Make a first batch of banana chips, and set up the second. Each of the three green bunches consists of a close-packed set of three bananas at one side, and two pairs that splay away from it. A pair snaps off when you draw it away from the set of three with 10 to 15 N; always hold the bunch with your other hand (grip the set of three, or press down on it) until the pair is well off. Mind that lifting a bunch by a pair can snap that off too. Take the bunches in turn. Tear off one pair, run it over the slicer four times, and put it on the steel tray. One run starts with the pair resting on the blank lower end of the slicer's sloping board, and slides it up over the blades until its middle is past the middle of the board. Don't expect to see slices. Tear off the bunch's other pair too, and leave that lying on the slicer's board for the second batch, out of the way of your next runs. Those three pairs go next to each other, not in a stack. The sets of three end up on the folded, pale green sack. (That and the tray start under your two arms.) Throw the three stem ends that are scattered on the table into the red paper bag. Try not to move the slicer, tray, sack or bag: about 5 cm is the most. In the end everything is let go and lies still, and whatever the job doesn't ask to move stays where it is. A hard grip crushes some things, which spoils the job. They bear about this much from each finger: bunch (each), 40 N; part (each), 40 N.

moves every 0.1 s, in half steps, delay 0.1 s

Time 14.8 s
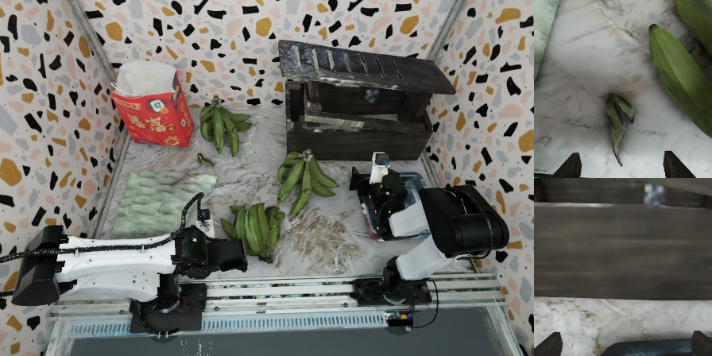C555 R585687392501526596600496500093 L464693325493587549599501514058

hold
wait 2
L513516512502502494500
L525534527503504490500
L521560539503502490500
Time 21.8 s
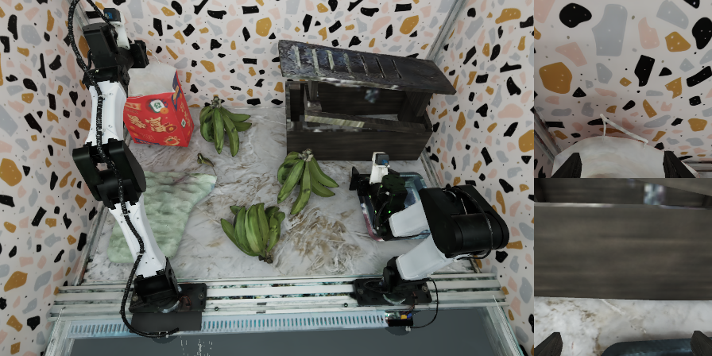C555 R585687392501526596600496500093 L404620455495523597600499505057

hold
hold
hold
R489512482490500500500 L503492480
R476524462480500500500 L506480459497502500500
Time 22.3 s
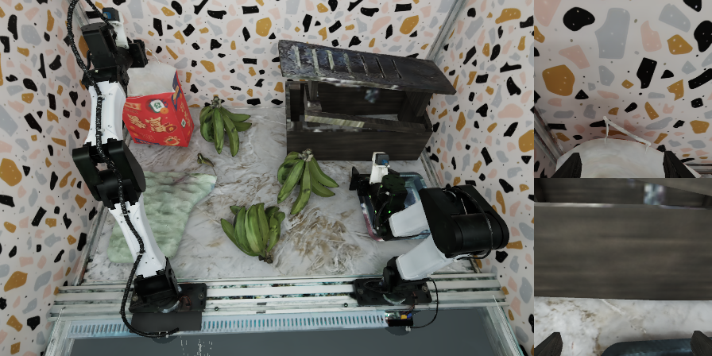C555 R585687392501527596600496500093 L403620455495523597600499505057

R460524434473498499500 L526470417495514504500
R447526414468496499500 L544444375497526508500
R441524402467498500500 L576442344498544516500
R442526398466500499500 L599456337496560522500
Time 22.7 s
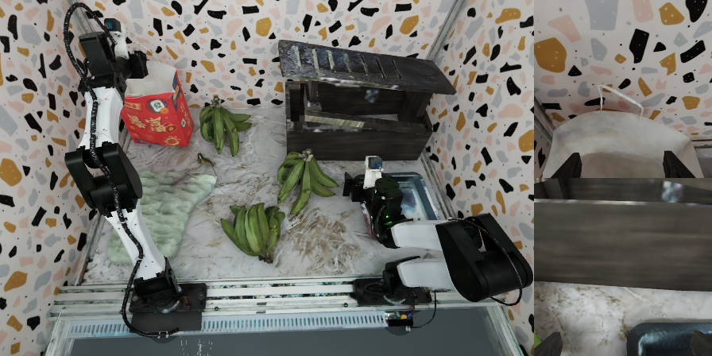C555 R573683383493531595600499508093 L407622442503529596600501497057

R438528393467500500500 L614498340489570524500
R435522393470500500500 L616540347480572523500
R426510396474498505500 L612568349475574519500
R421498400478500509500 L609574347475574516500
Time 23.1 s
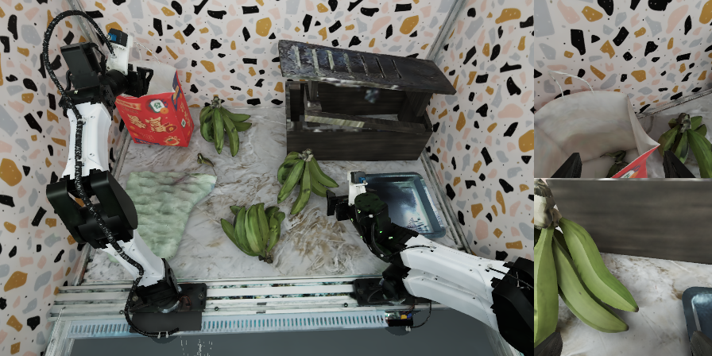C555 R555683365479541589598504522093 L421623420530536588593511464057

R419502398478498513493 L605572346481574515505
R419506398476498515493 L606572344483574512505
R417514397475498513492 L602578346486574509507
R413516396474496515495 L596584350485574506505
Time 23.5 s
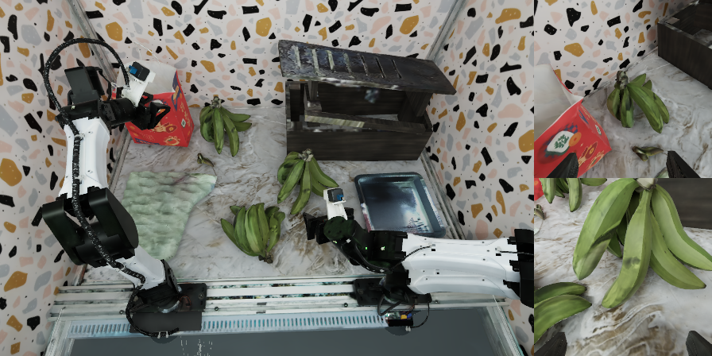C555 R536684346464551578593514534085 L435635400554547570574513434064

R413522396474494515493 L590594355486574505509
R416524396475494513495 L586596357486574502506
R418530400476494512493 L582598362487572500510
R419532401477492510495 L582600366486572495507
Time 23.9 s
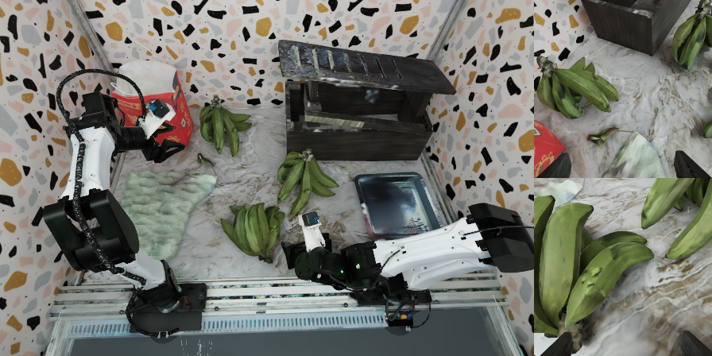C555 R519690327455560566589522541076 L444651383570555546547512413076

R438528423482492507495 L578606378483568492511
R450522437486492505500 L576606387478564489507
R471508465492498504500 L564580403477548487507
R483500482 L553558417477536487500
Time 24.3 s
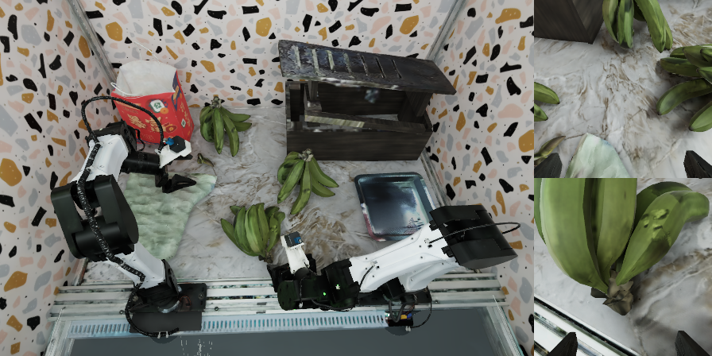C555 R511695316451564559586527543071 L454669370581556518518505402087

R492496494 L536526439483522489500
R495494496 L525506454484512491500
R495496496 L519496462486506492500
R495496496 L519494462483504492500
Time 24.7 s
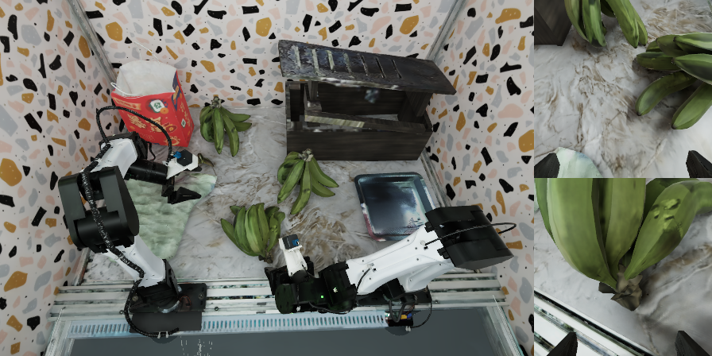C555 R510695315450564558586529542071 L456673367582556512511505401089

L518492463482504491500
L518492463482502491500
R504500501 L515492466483502492500
R505500504 L512492474485500494500
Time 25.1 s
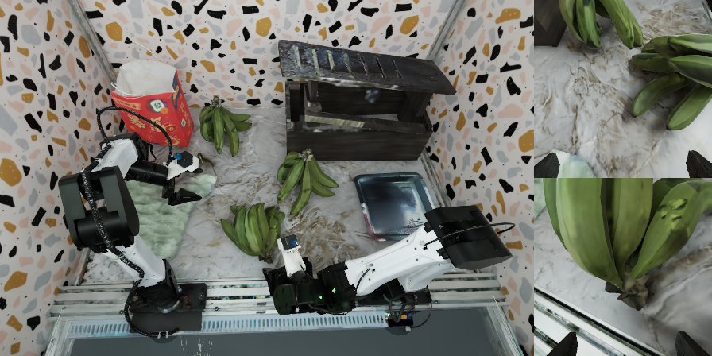C555 R510694315450564558586529542071 L457674365583555508509501400089

R503500502 L509488484491500496500
L506490492
L504492495
L500494500
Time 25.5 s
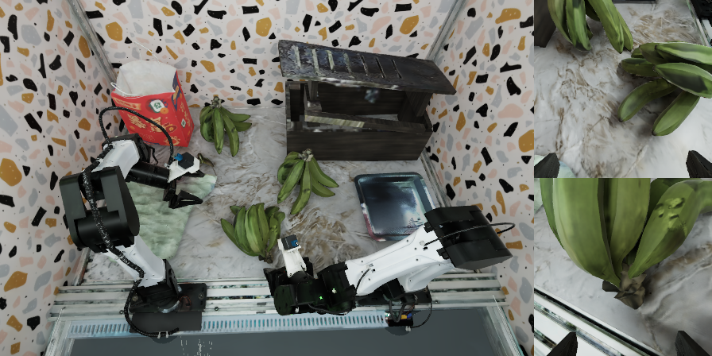C555 R510695315451565558586528542071 L458673362584553505509496400089

L499494502
L499496502
hold
hold
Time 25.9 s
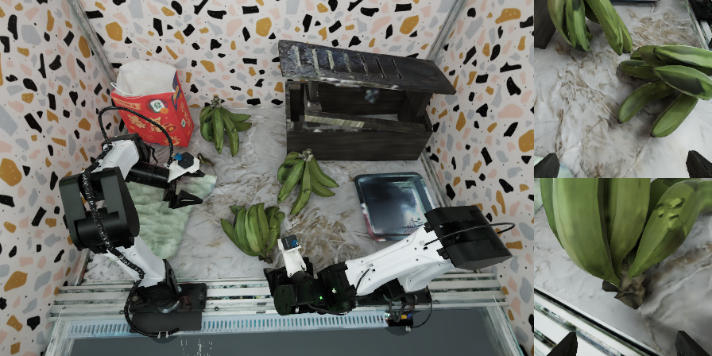C555 R510695315451565558586528542071 L458672362584553506509497400089

hold
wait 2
R487498508504502511500
R472498514507502518500
R461510521510504523495
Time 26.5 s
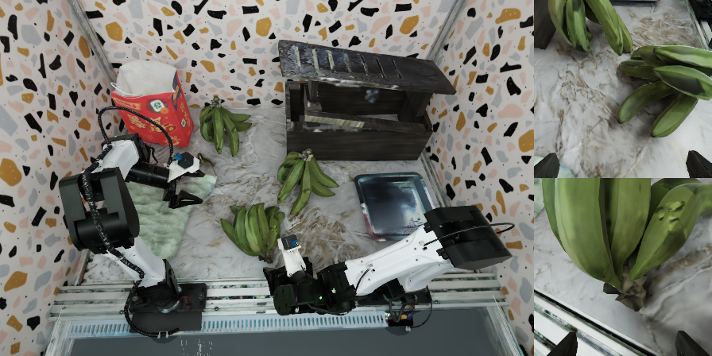C555 R508694315449562559585530542071 L458672362584553506509497400089

R462524527511506521495
R472534537512506514495
R477532540510506510500
R481524535507502508500
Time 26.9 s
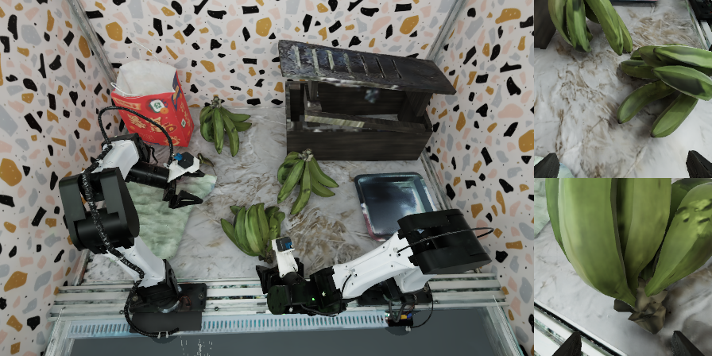C555 R503699319447556564585533542065 L458672362584553506509496400089

R483524529
R489526527502500501500
R495530529500500497500
R500524520500500497493
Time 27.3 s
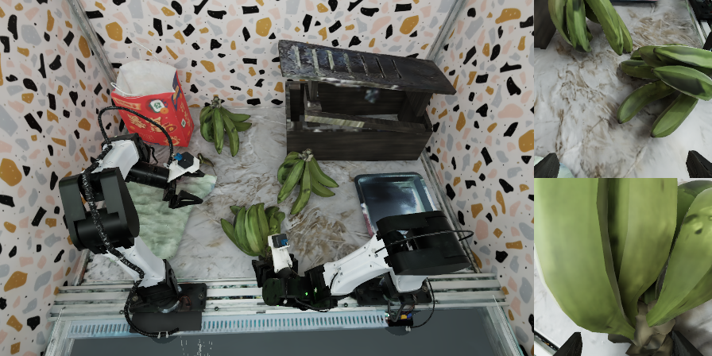C555 R501703324448553567585533540065 L458672362584553506509497400089

R500516510498498499493
R500510500497496500489
R501510498497496498493
R503510500
